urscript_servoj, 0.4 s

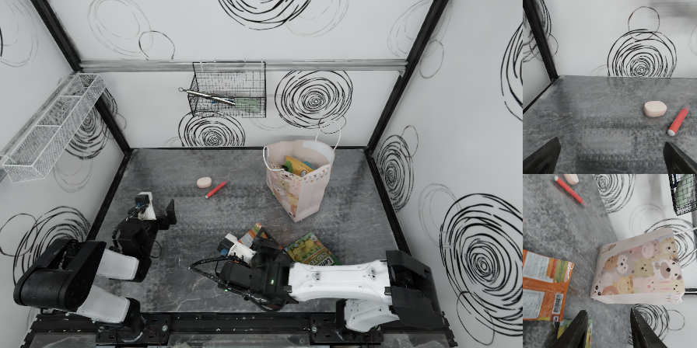R joints 79 78 49 -32 65 -8, 201 -60 197, 93 2 -37, 35 -37 86, 38. L joints -6 87 9 70 -7 0, 357 292 134, 99 2 -14, 2 -100 0, 93. Camera -128 -61 879, 64 0 -77, -1 -100 0
servoj([1.3800, 1.3664, 0.8560, -0.5610, 1.1409, -0.1476]) # right
rq_move(151) # right
servoj([-0.1062, 1.5226, 0.1630, 1.2217, -0.1184, -0.0043]) # left
rq_move(0) # left

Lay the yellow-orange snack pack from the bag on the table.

servoj([0.9695, 1.1672, 0.9759, -0.6197, 0.7220, -0.3208]) # right
rq_move(150) # right
